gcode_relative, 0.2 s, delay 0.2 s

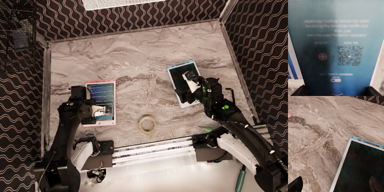R 262 -167 148, 66 45 -60, 56 -83 0, 91. L 181 302 60, 15 -2 -99, -99 2 -15, 75. Camera -25 36 918, 31 -1 -95, -7 -100 -2

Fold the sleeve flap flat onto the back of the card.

T1 G91 G1 X0.8 Y0.3 Z1.0 A0.1 B-0.3 C0.0 S92.0
T2 G91 G1 X-0.1 Y0.1 Z-4.4 A0.6 B0.0 C0.2 S61.8
